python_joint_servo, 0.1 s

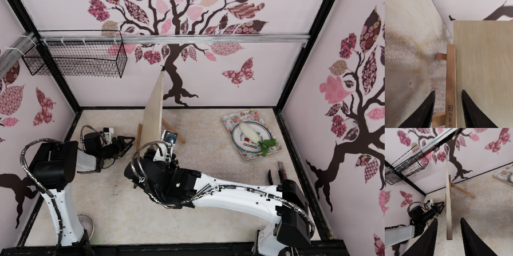R joints 72 92 80 -26 57 59, 261 45 307, 93 15 -33, 0 -90 -43, 41. L joints 4 122 51 43 47 -53, 473 218 58, 66 -68 -33, 1 -43 90, 46. Camera -126 -52 873, 64 -2 -77, -3 -100 1
right.servo_j([1.256, 1.602, 1.404, -0.448, 0.995, 1.032])
right.gripper.move(0.041)
left.servo_j([0.075, 2.129, 0.898, 0.743, 0.817, -0.926])
left.gripper.move(0.046)

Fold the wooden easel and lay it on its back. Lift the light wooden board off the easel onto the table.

right.servo_j([1.219, 1.623, 1.380, -0.368, 0.936, 0.980])
right.gripper.move(0.040)
left.servo_j([0.045, 2.158, 0.924, 0.768, 0.775, -0.945])
left.gripper.move(0.044)
